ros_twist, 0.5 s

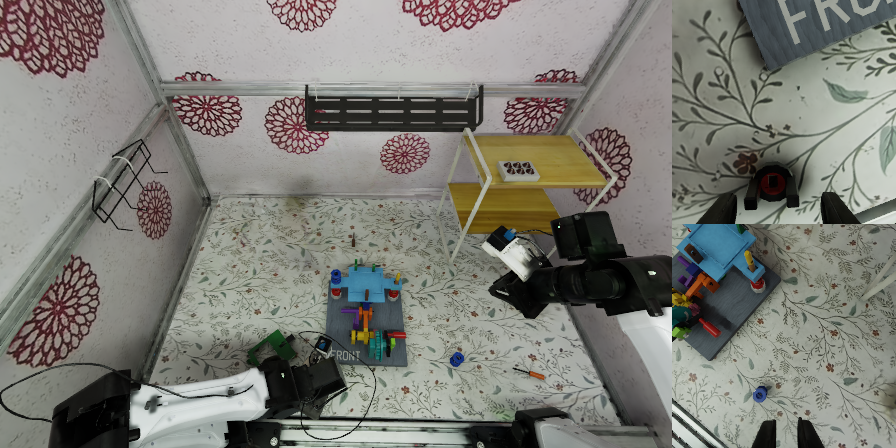R 227 -230 285, 41 32 -86, 62 -78 0, 15. L 97 144 34, 24 -12 -96, -42 -91 1, 46. Camera -74 76 833, 65 2 -76, 2 -100 -1

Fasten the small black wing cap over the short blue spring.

right_twist: {linear: {x: 0.000, y: 0.000, z: 0.000}, angular: {x: 0.00, y: 0.00, z: 0.00}}
right_gripper: {position: 0.015}
left_twist: {linear: {x: -0.001, y: 0.006, z: -0.013}, angular: {x: 0.03, y: 0.01, z: 0.01}}
left_gripper: {position: 0.047}
